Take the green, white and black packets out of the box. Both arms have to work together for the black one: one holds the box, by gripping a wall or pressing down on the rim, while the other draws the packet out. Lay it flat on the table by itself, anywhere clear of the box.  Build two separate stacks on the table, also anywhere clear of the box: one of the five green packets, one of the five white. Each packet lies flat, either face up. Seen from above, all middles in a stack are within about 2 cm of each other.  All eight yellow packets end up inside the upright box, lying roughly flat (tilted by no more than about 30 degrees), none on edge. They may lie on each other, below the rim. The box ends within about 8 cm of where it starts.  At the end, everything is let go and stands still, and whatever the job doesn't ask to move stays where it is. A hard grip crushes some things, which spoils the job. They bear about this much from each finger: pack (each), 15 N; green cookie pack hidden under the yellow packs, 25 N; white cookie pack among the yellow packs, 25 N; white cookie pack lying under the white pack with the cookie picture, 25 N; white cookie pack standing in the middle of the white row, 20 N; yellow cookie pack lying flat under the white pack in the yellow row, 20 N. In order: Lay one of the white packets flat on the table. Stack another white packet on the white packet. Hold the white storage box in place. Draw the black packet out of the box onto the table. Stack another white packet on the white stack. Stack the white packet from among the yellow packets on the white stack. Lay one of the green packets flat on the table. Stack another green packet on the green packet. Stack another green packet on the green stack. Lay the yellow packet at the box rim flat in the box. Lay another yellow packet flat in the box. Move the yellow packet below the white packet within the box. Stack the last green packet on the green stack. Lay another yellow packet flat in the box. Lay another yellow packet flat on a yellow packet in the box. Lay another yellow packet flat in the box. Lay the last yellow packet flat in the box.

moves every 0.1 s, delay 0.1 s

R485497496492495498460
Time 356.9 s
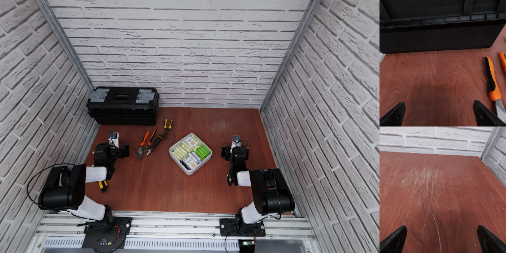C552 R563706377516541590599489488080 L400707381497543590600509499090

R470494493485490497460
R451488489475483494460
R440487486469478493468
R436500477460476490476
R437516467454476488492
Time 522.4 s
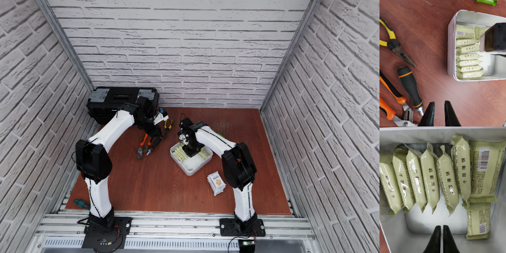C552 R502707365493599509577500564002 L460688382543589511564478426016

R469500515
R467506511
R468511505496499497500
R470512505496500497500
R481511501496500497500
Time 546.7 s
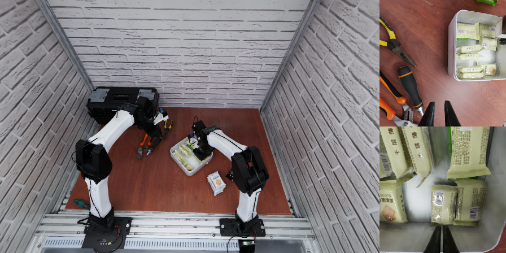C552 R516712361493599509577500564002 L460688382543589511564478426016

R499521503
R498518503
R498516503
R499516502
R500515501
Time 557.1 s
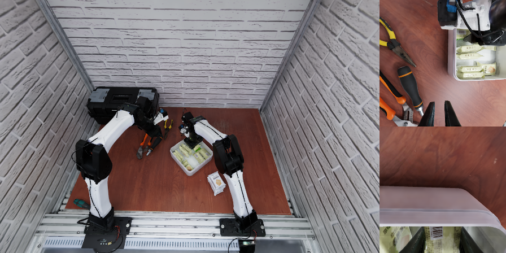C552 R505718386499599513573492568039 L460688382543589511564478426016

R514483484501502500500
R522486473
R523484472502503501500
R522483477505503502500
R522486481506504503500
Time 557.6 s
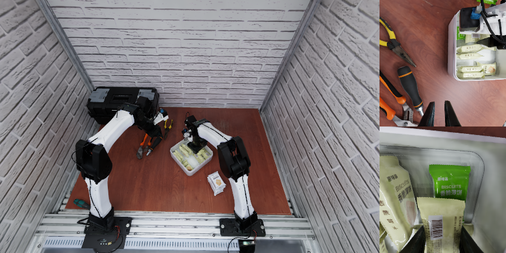C552 R514716373501600509573493568038 L460688382543589511564478426016

R522489481505504503500
R521491481505504503500
R513492491505503503500
R505493499505502502500
R499498505504502502500
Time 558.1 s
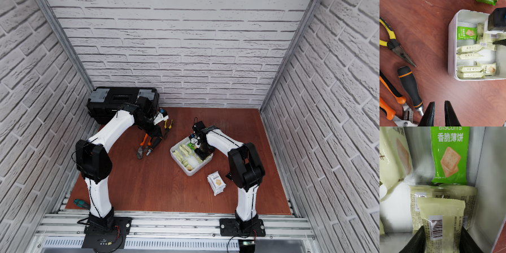C552 R520715366500599511575492566039 L460688382543589511564478426016

R500504503503502501500
R501504502503501501500
R501502502
R500499502
R500497503
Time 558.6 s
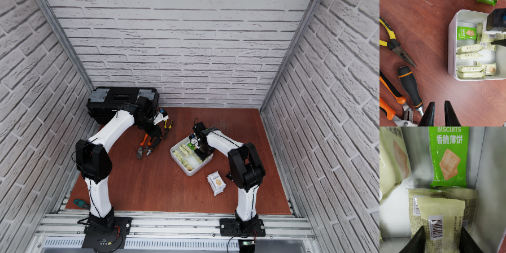C552 R520717366500599513575492565038 L460688382543589511564478426016

R501497502
R501497502
R501497501
R501497501
R501496501
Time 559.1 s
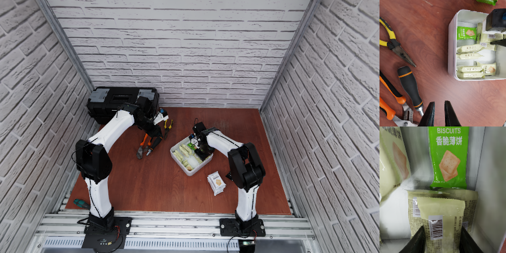C552 R520717366499599513575492565038 L460688382543589511564478426016

R501496502
R501497501
hold
hold
hold
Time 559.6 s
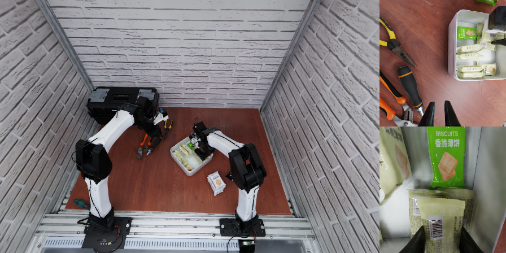C552 R520716367499599514576492565038 L460688382543589511564478426016

hold
R500494500500500500508
R500487500500500500508
R500476500500500500505
R500468501
R485469516498500502500
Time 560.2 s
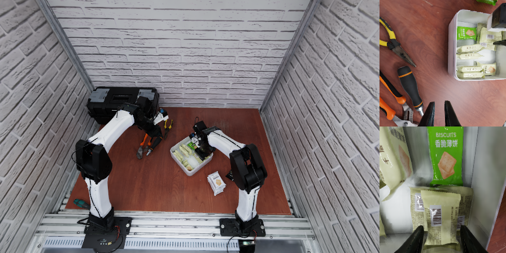C552 R520712367498599515576491565046 L460688382543589511564478426016

R472475528495500504500
R465494535492500504500
R464518529488500504500
R479527507486499501500
R489522494488499500500
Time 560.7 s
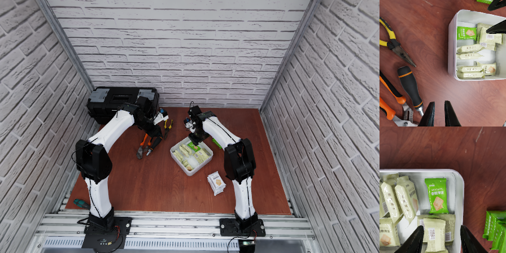C552 R509706383493599514577496563046 L460688382543589511564478426016

R495512489492499500500
R495507492495499500500
R494506495496499501500
R494506495496499501500
R495506496497499500500
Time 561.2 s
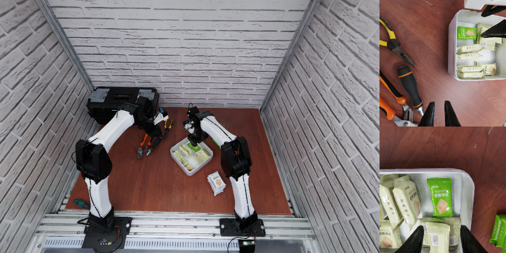C552 R509706381492599511577499563046 L460688382543589511564478426016

R496507497
R497507498
R499505499
hold
hold
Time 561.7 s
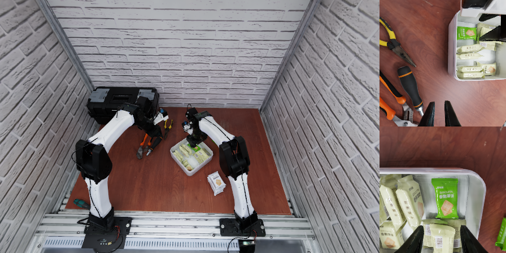C552 R508708380493599508577500564046 L460688382543589511564478426016

R500498501
R500498501
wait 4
R499506504502498498500
R497513509503497497500
R496520513505496495500
R494525516506495493500
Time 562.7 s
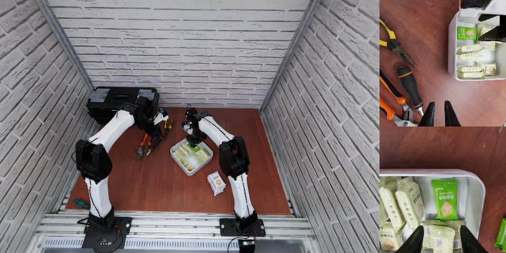C552 R507710382494599509576498564046 L460688382543589511564478426016

R496519513506495495500
R498510510505496496500
R500503508504498498500
R502503506503498498500
R501503505502498499500
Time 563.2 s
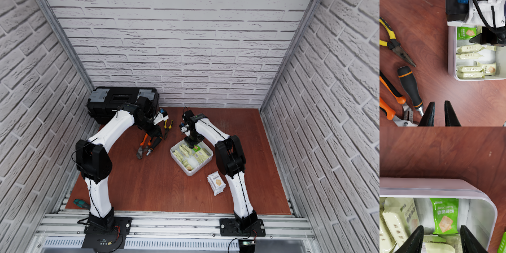C552 R506714384497599512575494566046 L460688382543589511564478426016

R501503505502498499500
R501503503
R502503502
R502503500
R502503499
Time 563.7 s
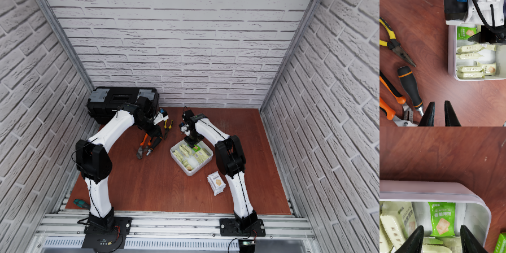C552 R506714385498599515573492568046 L460688382543589511564478426016

R502503499
R501503498
R501503498
R501501498
hold
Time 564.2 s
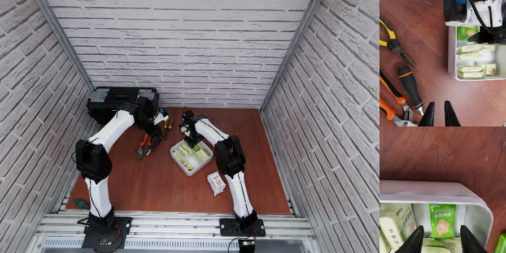C552 R506715385498599514573492568046 L460688382543589511564478426016

hold
R500503499
R501506499
R501508499501501500500
R500507500
R499506502
R498503504503501501500
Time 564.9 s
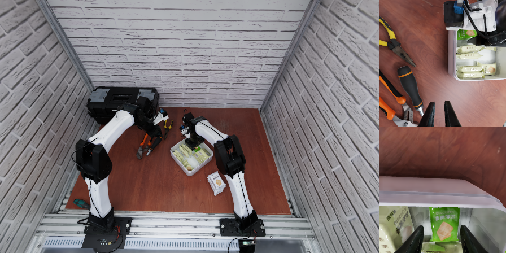C552 R507719383499599512573492568046 L460688382543589511564478426016

R497502504503501501500
R497503503
R497504502
R496505502
R496503501
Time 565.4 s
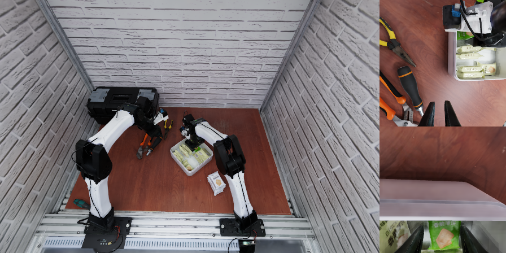C552 R507721384499599514573491568046 L460688382543589511564478426016

R496501501
R496500501
R496499501
R497499500
R497499500
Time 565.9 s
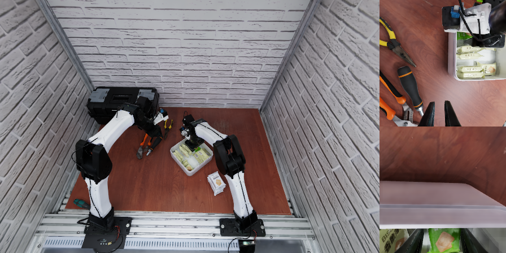C552 R506722384499599514573491567046 L460688382543589511564478426016

R498499501
hold
hold
R500499501500500500495
R500499501500500500495
